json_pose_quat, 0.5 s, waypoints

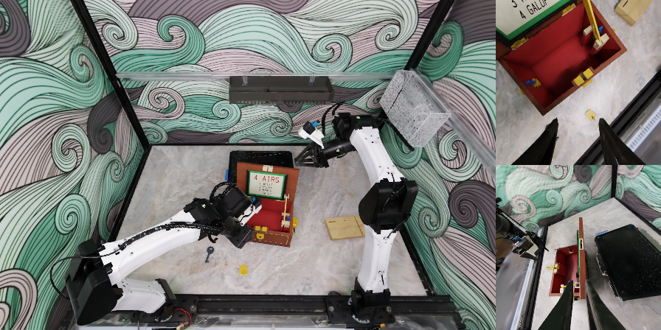R 393 -126 273, -4 88 -48, 93 -15 -35, 18. L 194 59 154, 26 -35 -90, -72 -69 7, 56. Camera -139 40 871, 65 1 -76, 0 -100 0
{"right": {"position": [0.393, -0.126, 0.273], "rotation": [0.434, -0.707, -0.489, -0.271], "gripper": 0.018}, "left": {"position": [0.194, 0.059, 0.154], "rotation": [0.117, 0.900, -0.374, 0.191], "gripper": 0.056}}

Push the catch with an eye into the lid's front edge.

{"right": {"gripper": 0.019}, "left": {"position": [0.142, 0.063, 0.093], "rotation": [0.051, 0.980, -0.149, 0.124], "gripper": 0.057}}
